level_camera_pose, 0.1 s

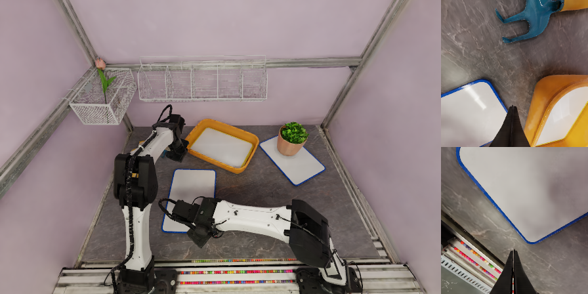R -70 734 187, -14 99 5, 64 5 77, 0. L -187 718 529, 3 97 23, 37 -22 90, 0. Camera 793, 0 77 63, 100 0 0
R483683297486599505564505577000 L453680382503597523537478590000

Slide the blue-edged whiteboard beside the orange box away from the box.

R483686296488599504564504577000 L452686381503599515534485593000
